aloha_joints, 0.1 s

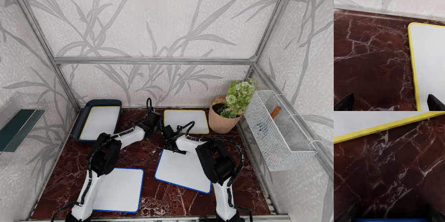R joints 32 118 75 -26 21 45, 409 -121 14, 47 -14 -87, -29 -96 0, 83. L joints -33 136 103 -10 -17 -28, 546 8 59, 74 -14 -65, -3 -98 17, 84. Camera -121 -34 888, 69 -3 -73, -2 -100 2
[-0.570, 2.368, 1.797, -0.178, -0.301, -0.497, 0.92, 0.562, 2.057, 1.301, -0.458, 0.370, 0.780, 0.91]

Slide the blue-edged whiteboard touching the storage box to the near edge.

[-0.570, 2.368, 1.797, -0.178, -0.301, -0.497, 0.93, 0.613, 1.996, 1.213, -0.472, 0.317, 0.771, 0.92]
